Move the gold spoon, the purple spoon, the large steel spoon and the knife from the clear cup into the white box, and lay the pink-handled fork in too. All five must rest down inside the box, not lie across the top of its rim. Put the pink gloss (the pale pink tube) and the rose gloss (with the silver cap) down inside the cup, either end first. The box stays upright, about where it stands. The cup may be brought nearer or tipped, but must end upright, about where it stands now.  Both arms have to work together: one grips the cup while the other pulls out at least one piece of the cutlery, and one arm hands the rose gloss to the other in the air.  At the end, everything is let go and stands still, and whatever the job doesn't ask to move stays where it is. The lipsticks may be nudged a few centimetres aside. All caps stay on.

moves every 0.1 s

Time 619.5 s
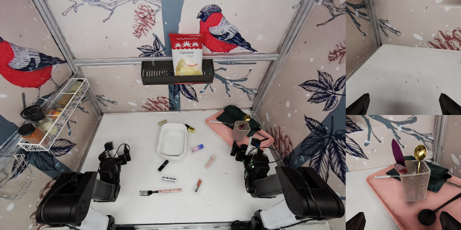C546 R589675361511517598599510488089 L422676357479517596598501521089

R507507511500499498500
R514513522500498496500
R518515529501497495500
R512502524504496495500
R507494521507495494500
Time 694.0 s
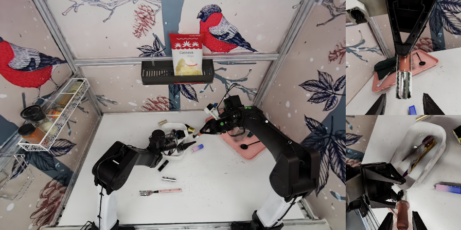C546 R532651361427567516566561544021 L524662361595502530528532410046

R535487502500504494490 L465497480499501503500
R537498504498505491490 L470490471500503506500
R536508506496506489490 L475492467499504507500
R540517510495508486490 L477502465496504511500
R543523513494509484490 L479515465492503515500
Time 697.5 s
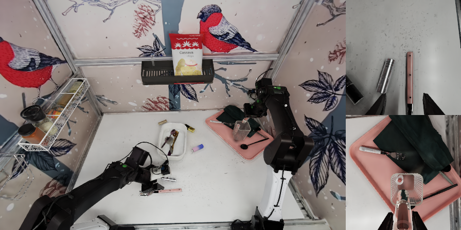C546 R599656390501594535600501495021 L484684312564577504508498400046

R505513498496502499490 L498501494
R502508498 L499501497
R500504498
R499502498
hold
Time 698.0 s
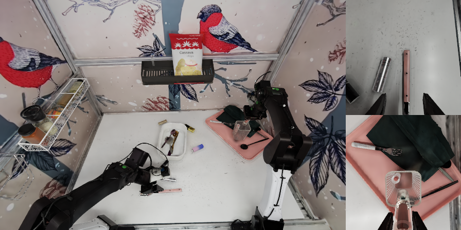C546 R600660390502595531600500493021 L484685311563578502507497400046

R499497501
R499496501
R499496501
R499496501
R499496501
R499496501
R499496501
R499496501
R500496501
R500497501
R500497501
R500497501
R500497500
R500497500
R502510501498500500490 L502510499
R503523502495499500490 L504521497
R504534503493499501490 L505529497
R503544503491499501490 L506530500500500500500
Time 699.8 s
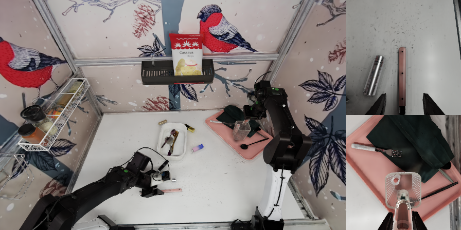C546 R600661391502595532600500493021 L484691308563578501505497400046

R503552503490499501490 L506526504
R503555501489499501490 L506522506
R503543500491499501490 L504513506
R503538501493499501490 L503512506
R503536500494499500490 L503511505
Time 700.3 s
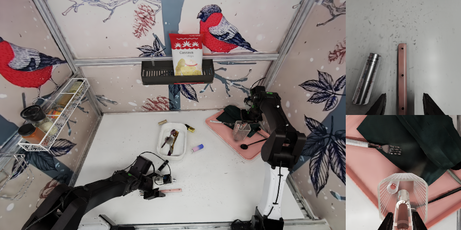C546 R600671392502596527600500493021 L486698308563578502505499400046

R503538499493499500490 L502514503
R502535498493499500490 L501511502
R502532498493499501490 L501509502
R502531497493499501490 L501508502
R502532496493499501490 L500510501
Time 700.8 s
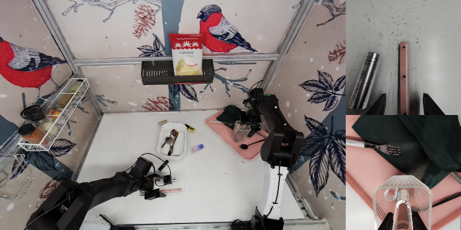C546 R600675393501597526600500493021 L486701309563577503505500400046

R502533496493499500490 L500511501
R502534495492499500490 L500510501
R502534496492499501490 L500510501
R502531496493499501490 L500508500
R501527495493499500490 L499506500
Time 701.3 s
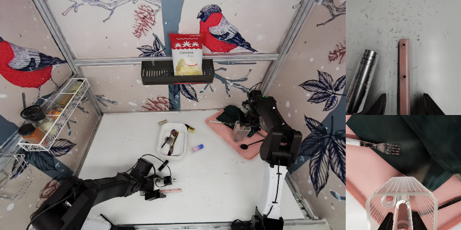C546 R600679394501597524600500493021 L486703309563577503505500400046

R502523494494499500490 L500504500
R501523494494499500490 L499504500
R501523494494499501490 L499505500
R501522493494499501490 L499504500
R501519494494499500490 L499504500
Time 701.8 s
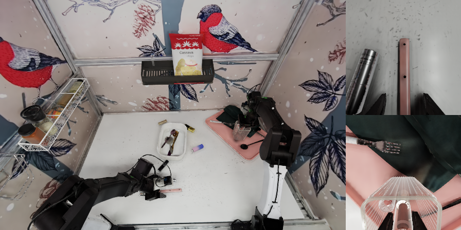C546 R600682393501598522600500493021 L486703309563577503505499400046

R501514495495499500490 L499502500
R501507497
R500501498
R501497499
R501496500
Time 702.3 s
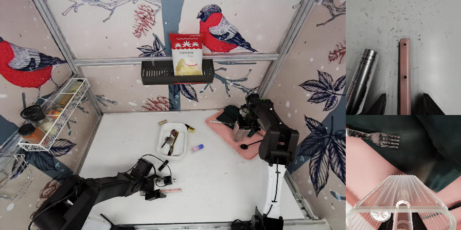C546 R600686392501598518600500494021 L486703309563577503506499400046

R500496500 L500502499
R500496501 L500502499
R500496502
R500496502 L498502499
R500497502 L498501498
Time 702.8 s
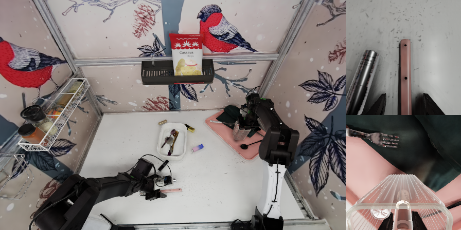C546 R601685392501598518600500494021 L486703309564577503506499400046

L498502498
L499501498
L499501499
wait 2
R500500500501500500514 L499501500499500500460
R500500500501500500509 L499501500499500500460
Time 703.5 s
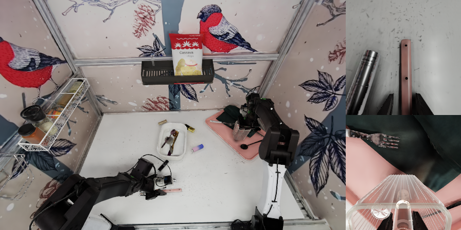C546 R601685392501598519600500494026 L487703310564577503506499400020

R500500500501500500507 L499501499499500500474
L499501497499500500489
L499501497499500500489
L499501497499500500489
R500497500 L499501497
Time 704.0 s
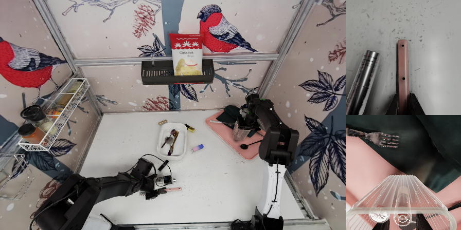C546 R601686392501598518600500494030 L487703310564577503506499400013

R500496500 L499501497
R500495500 L499501497
R500485499 L499501497
R500473498 L499501498
R500467498 L499486498
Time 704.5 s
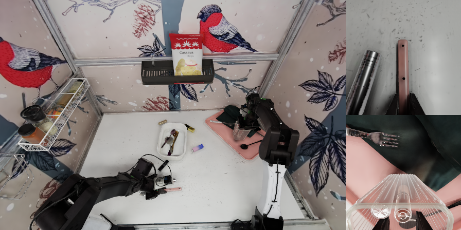C546 R601684392501598519600500494030 L486703310564577503506499400012

R500465498 L499471497
R499471495 L500456499
R499482493 L504457506503501498490
R498483491 L508452514505499497490
R498483489 L506453513504498498490
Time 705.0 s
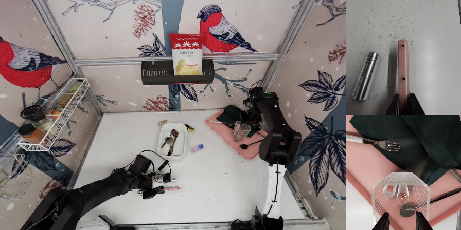C546 R601674392501598521600500494030 L485695307562578500506494400012

R498479488 L507445516504497498490
R499481491 L507453517506498497490
R499479483502500500500 L508462527506492497490
R498478474504500500500 L509471536505487498490
R498477473505500500500 L510472541506485497490
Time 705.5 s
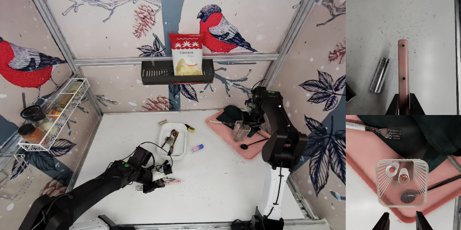C546 R600668384501598518600500494030 L486683312560580502515492401012

R499471478510500499500 L513472552507481497490
R500474480511500499500 L513475558508479497490
R499484481508500499500 L512476555509481496490
R499490493506499500500 L513474559511480495490
R500495504504499500500 L514472562511478495490
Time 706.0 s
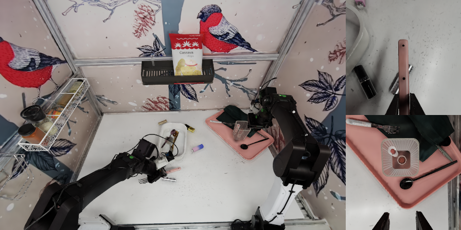C546 R600659374503596527600499493030 L488682322556582512534490406012

R500501507 L514471559512481495490
R499504505 L515470562512479495490
R499504505 L514470563512478496490
R499504505 L514471559512481496490
R499504504 L514470561512480495490
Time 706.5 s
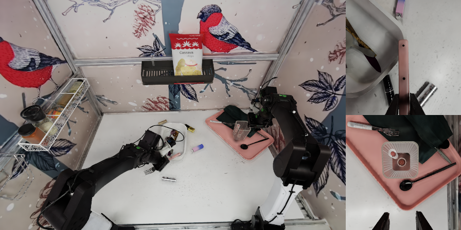C546 R600659375503596529600499493030 L490680338549583526556493417012

R499504504 L514470561512478495490
R499504503 L514469557512481495490
R500503503 L514468559512480495490
R500501502 L514468561512478496490
L514469555512481496490
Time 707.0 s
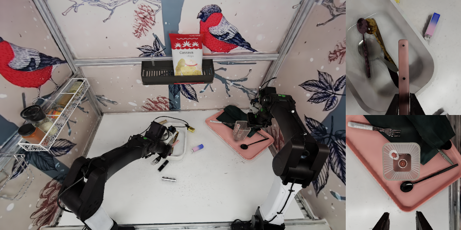C546 R600660376502596529600500494030 L492678356539583540575496434012

L513471555511480497490
L512472554510479497490
L511472551510481497490
L511474552509480497490
L509477550508479498490
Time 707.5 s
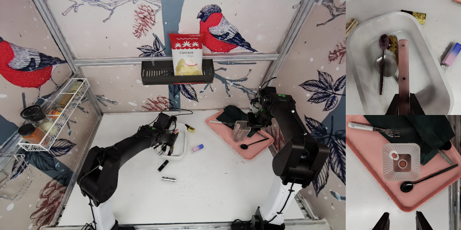C546 R600660376502596529600500494030 L495676369530582548587498451012

L510478548509481498490
L508488536509485498490
L505496524508490498490
L505499520508493498490
L506498520509495497490
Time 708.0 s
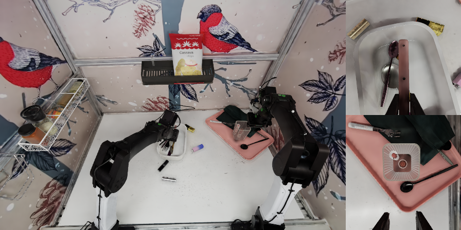C546 R600660376502596529600500494030 L496679378520583552594499465012

L508496520510496497490
L508494520510497497490
L509492520511498496490
L509492520510498496490
L509492519510498497490
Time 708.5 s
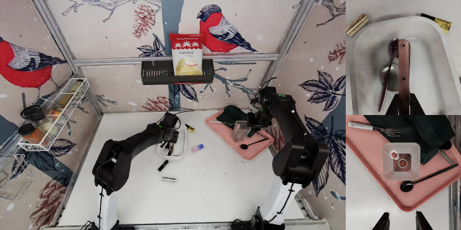C546 R600660376502596529600500494030 L496684379518583552595499468012

L509492520510498497490
L508489519510498497490
L508486518510498497490
L508485518510499497490
L508484517510499497490
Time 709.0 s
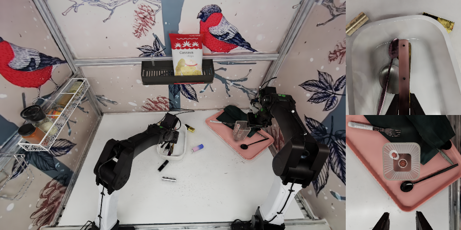C546 R600660376502596529600500494030 L496685380518583552595499469012

L508484517510499497490
L508485517510499497490
L508486515509499497490
L507488512507500498490
L505491508505500498490
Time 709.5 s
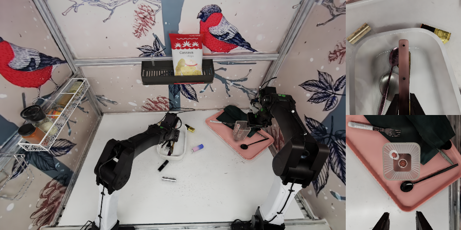C546 R600660376502596529600500494030 L497683383518579558595500470012

L503493506503500499490
L502494504
L501496502
L501497501
hold
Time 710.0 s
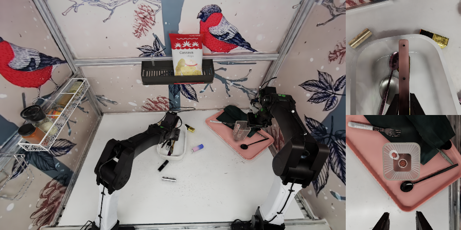C546 R600660376502596529600500494030 L498682384519578560595500470012

hold
hold
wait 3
L501512500
L501523501
L501531500
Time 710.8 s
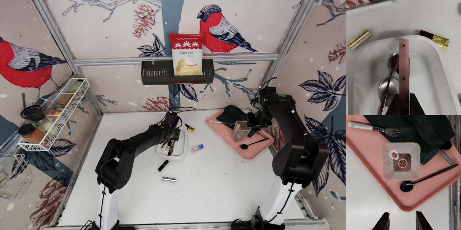C546 R600660376502596529600500494030 L498684385519577560595500470012

L500534499
L499531497
L500520499
L500515499
L500513499
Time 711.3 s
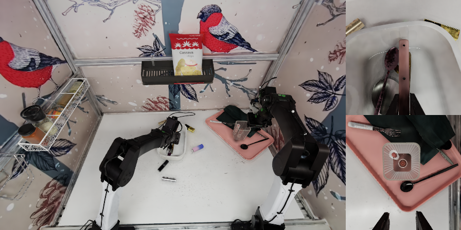C546 R600660376502596529600500494030 L498692385519578560595500470012

L499516498
L499518497
L498519496
L498518496
L498517496
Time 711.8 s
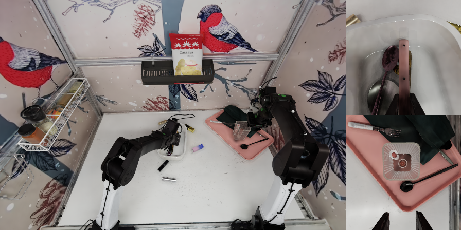C546 R600660376502596529600500494030 L498696385519578560595500470012

L498513497
L498511497
L498509496
L498508496
L497509496
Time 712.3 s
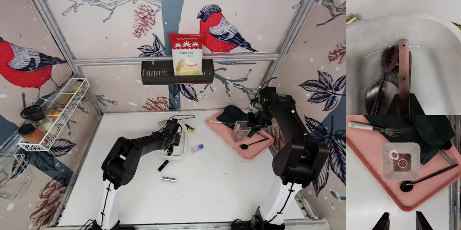C546 R600660376502596529600500494030 L499697385519577561595500470012

L497509495
L498508496
L499505498
hold
hold
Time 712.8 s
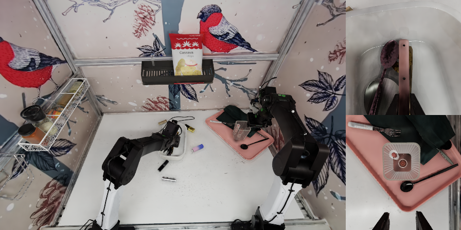C546 R600660376502596529600500494030 L498699384519578560595500470012

hold
L500500499500500500519
L500500499500500500519
L500500499500500500516
hold
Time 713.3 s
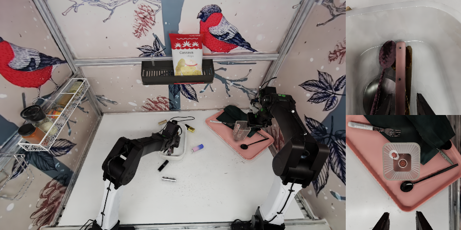C546 R600660376502596529600500494030 L498699384519578560595500470030

hold
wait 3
L499482500
L499465500
L500449501
L501432503
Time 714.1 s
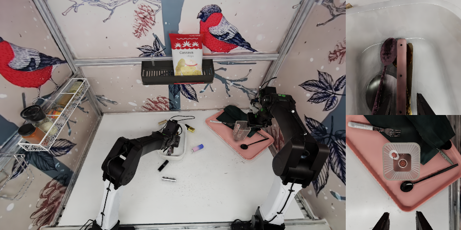C546 R600660376502596529600500494030 L498696384518580558595501470030

L502421503503500498500
L500422500502500498500
L498445497
L496468494
L495485492
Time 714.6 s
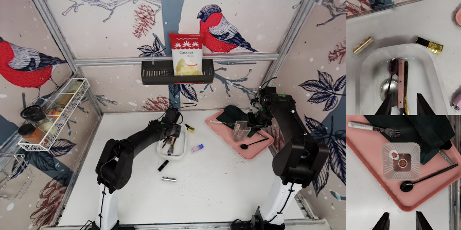C546 R600660376502596529600500494030 L499677385519578560595500470030

L496488494
L499485498
L501483502503501498500
L502484503503501498500
L502491503502500498500
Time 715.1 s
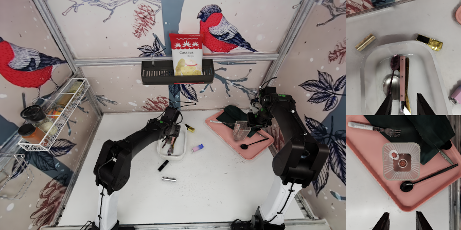C546 R600660376502596529600500494030 L498674384519578559595500470030

L502498502
L501503501
L500504500
L500504500
L500503501
L500503501
L500503500
L501503500
L500503500
L500503501
L500503501
L500503500
L500503500
L500503500
L500503500
L500503500
L499503500
L500503500
L500503500
L500503500
L499503500
L500503500
L500503500
L500503500
L500503500
L500502500
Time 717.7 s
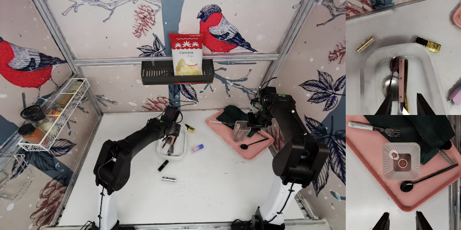C546 R600660376502596529600500494030 L499674385519578559595499470030

hold
hold
hold
hold
hold
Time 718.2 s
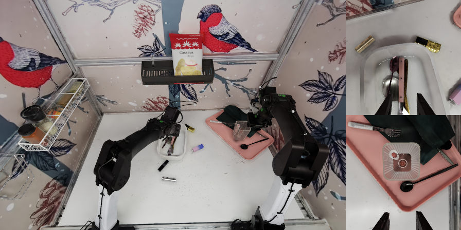C546 R600660376502596529600500494030 L499674385519578559595499470030

done
